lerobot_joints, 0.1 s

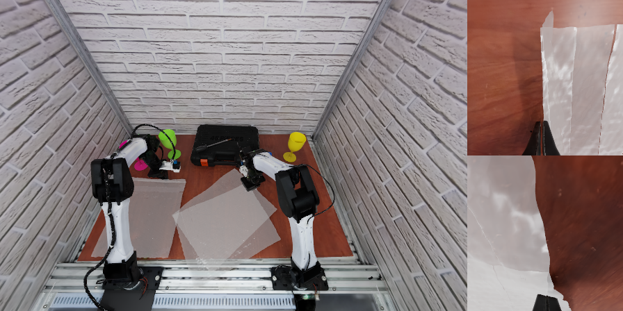R joints 22 123 91 -59 0 -6, 371 -154 16, -3 -1 -100, 47 -88 -1, 0. L joints 3 137 114 -78 15 94, 417 284 28, -18 -26 -95, -98 1 18, 2. Camera -52 -54 805, 63 -1 -78, 0 -100 1
{"right_j1.pos": 22.2, "right_j2.pos": 123.3, "right_j3.pos": 91.2, "right_j4.pos": -58.7, "right_j5.pos": -0.1, "right_j6.pos": -6.5, "right_grip.pos": 0, "left_j1.pos": 3.4, "left_j2.pos": 136.6, "left_j3.pos": 113.5, "left_j4.pos": -77.7, "left_j5.pos": 14.8, "left_j6.pos": 93.5, "left_grip.pos": 2}

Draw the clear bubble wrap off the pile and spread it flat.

{"right_j1.pos": 22.3, "right_j2.pos": 124.0, "right_j3.pos": 90.6, "right_j4.pos": -57.8, "right_j5.pos": -0.1, "right_j6.pos": -6.4, "right_grip.pos": 0, "left_j1.pos": 3.4, "left_j2.pos": 136.3, "left_j3.pos": 113.6, "left_j4.pos": -77.8, "left_j5.pos": 15.4, "left_j6.pos": 93.6, "left_grip.pos": 0}
